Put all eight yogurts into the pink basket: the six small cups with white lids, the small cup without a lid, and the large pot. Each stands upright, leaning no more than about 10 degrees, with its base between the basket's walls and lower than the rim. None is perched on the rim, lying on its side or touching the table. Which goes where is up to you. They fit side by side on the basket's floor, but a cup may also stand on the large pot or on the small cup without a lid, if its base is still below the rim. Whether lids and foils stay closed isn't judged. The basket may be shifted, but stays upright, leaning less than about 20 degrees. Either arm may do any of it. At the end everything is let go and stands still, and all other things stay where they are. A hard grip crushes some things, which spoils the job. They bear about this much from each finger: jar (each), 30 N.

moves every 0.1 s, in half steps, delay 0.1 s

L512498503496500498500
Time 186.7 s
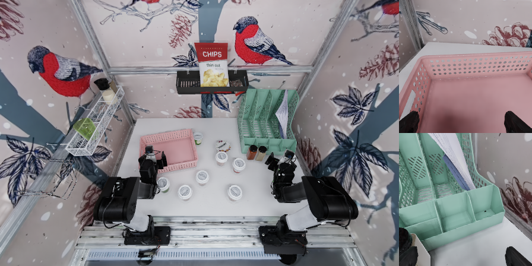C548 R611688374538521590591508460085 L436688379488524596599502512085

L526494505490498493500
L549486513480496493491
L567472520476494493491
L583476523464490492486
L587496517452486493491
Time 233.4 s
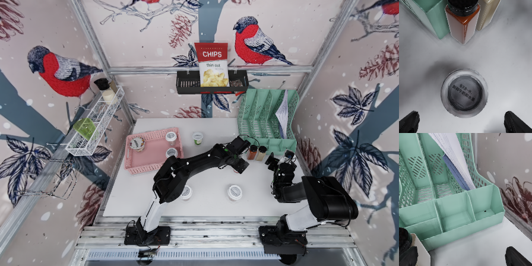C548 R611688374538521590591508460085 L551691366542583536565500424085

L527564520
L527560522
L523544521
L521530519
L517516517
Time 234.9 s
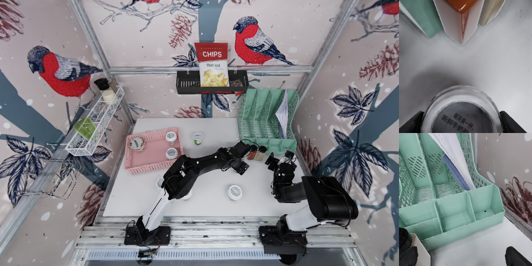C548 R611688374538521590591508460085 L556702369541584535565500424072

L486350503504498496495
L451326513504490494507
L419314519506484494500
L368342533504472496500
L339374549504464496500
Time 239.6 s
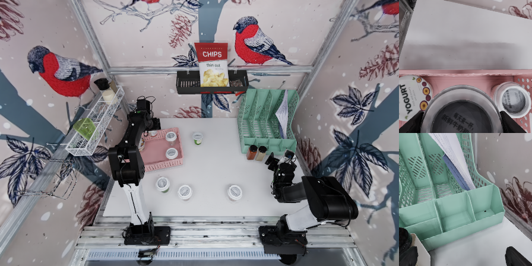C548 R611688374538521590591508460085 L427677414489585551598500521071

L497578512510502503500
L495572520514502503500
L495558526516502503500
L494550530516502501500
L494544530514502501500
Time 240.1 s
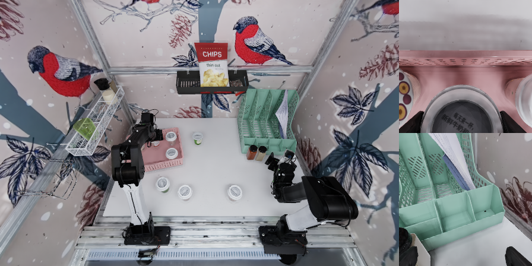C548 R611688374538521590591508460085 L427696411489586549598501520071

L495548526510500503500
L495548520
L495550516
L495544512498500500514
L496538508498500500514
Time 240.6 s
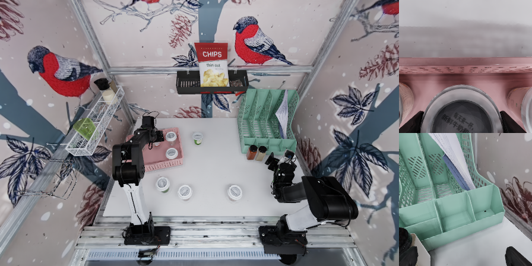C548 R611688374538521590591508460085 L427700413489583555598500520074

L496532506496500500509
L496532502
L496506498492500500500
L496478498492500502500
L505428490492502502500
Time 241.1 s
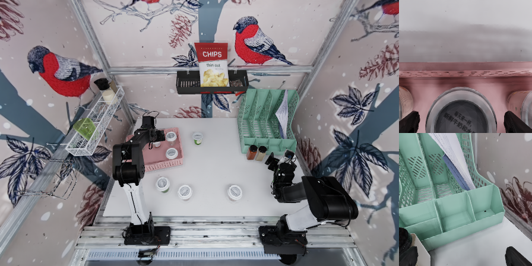C548 R611688374538521590591508460085 L427699414489582556598499520084

L513384483494504502500
L569392480496516500500
L619420481496526500500
L661474483490536501500
L673512490486538501500
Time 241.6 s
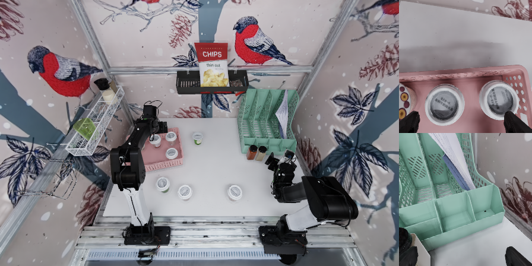C548 R611688374538521590591508460085 L439679414494580559599499511084

L665524495488538503500
L656528505490536503500
L656540509488536503500
L660544509488536505500
L636580512488530505500
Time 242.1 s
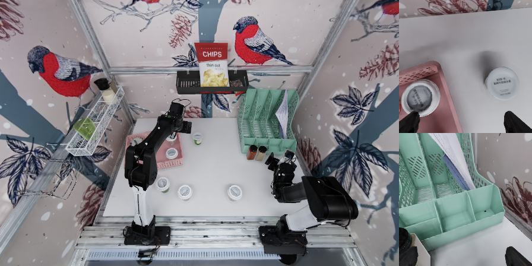C548 R611688374538521590591508460085 L476676415510581558599499484084

L611616516488526505500
L557610515488514505500
L519580517492506506500
L499538516
L497516516
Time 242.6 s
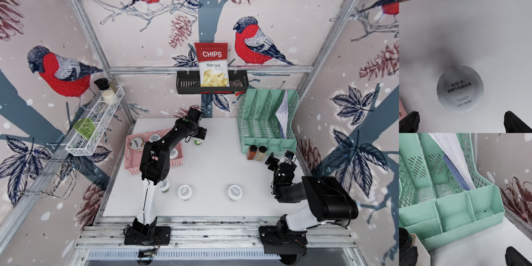C548 R611688374538521590591508460085 L495688415517584552595499470084

L495518514
L495520512
L493520510
L494520508
L494518506
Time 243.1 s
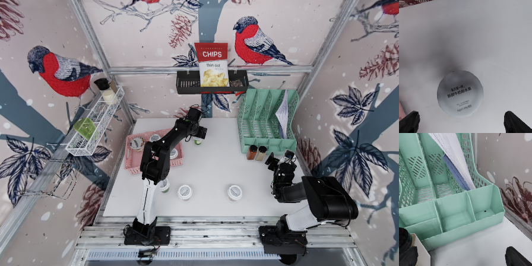C548 R611688374538521590591508460085 L495689416518583553595499469084

L496512502
hold
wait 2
L500512508
L499528516
L501544522
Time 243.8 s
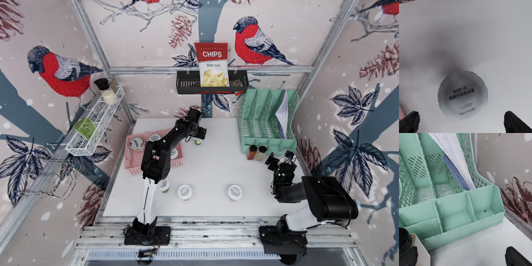C548 R611688374538521590591508460085 L494691417517584552595500469084

L503558524
L505552522
L507542522
L507526518
L505514516
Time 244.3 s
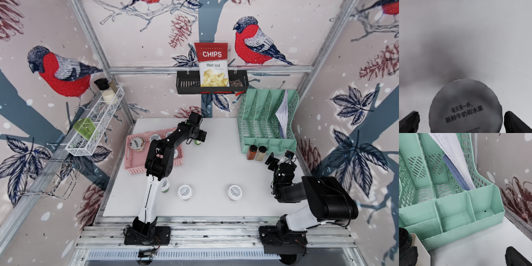C548 R611688374538521590591508460085 L495702420516585551595500470084

L503504512
L504500508
L502502506502500498495
L502502504500500498495
L500504504500500500494
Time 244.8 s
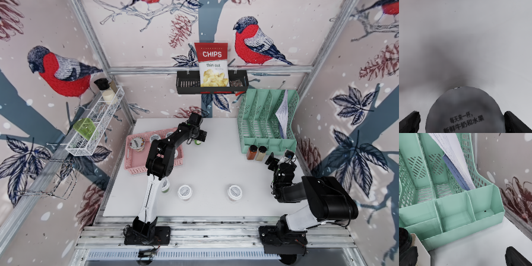C548 R611688374538521590591508460085 L495702422516584552595500470082

L500506502500500500494
L500506500498500500494
L500504500498500500494
L500478496500500498494
L498452494502500498494
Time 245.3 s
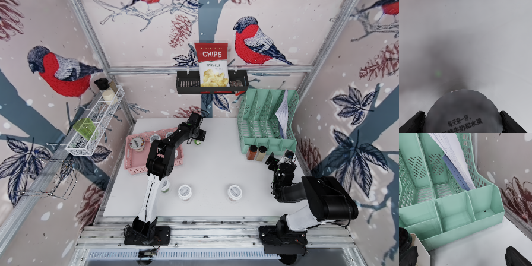C548 R611688374538521590591508460085 L495703422517584552595500470071

L497404488504500498494
L495356486508500496494
L489310483514500495495
L483276479520498493495
L440294463518490493507
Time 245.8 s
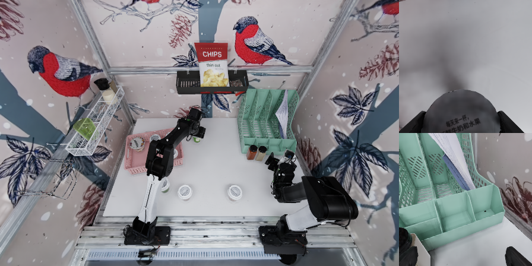C548 R611688374538521590591508460085 L495692421516584552595500470068

L401330448514482495500
L359400434504474498500
L342456433498470500500
L343490435496468502500
L353494442500470500500
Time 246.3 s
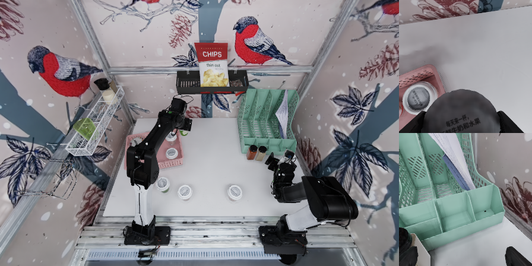C548 R611688374538521590591508460085 L472671413510582556599500483068

L359482448506470498500
L359468450512470499500
L358462454514472499500
L360468452512472499500
L364474452510474499500
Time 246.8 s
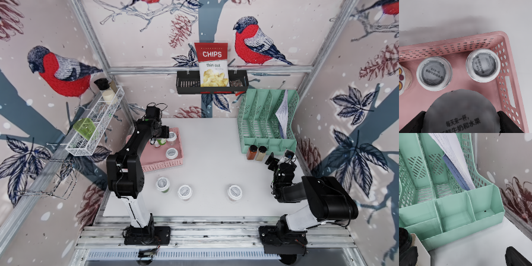C548 R611688374538521590591508460085 L439676401495586551600501507068

L369482451508476498500
L420478465508488498500
L469472484510498499500
L508466496512506501500
L524464501512508499500
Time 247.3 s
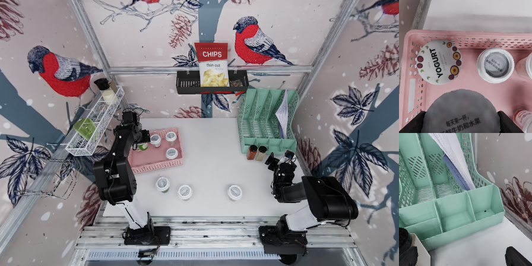C548 R611688374538521590591508460085 L416678394487586549597502523068

L520466499512506499500
L518466497512506499500
L514468499510504501500
L508478500506502500500
L504494502
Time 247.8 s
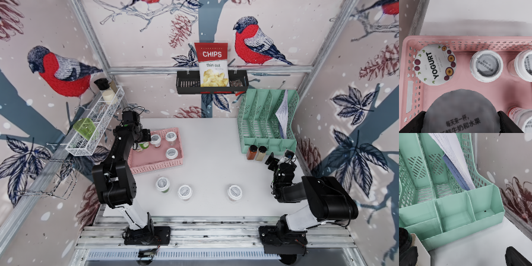C548 R611688374538521590591508460085 L419674394489584553598500520068

L500504500
L498504500
L498504500
L498504500
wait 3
L498504500
hold
hold
L498522502
L498540502
L496572504
L494594506
L493602510
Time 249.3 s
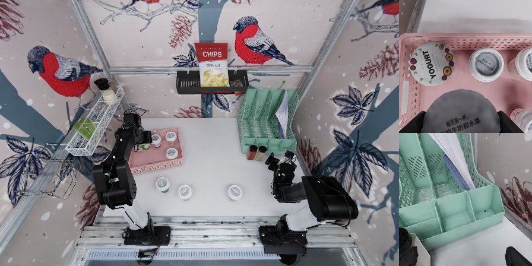C548 R611688374538521590591508460085 L419679393489584553598500520068

L495600514
L495584514506502500500
L495572516508502502500
L495556516508502502500
L493548516508502502500
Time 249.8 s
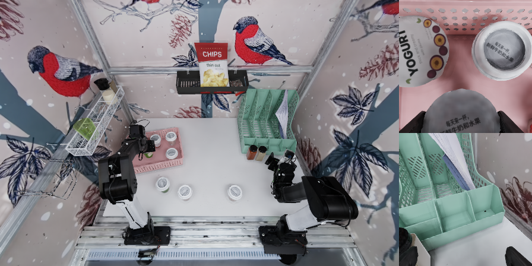C548 R611688374538521590591508460085 L420698393490585551598500519068

L493538512
L496530508
L496520506502500500518
L496516502500500500518
L496516498498500500511
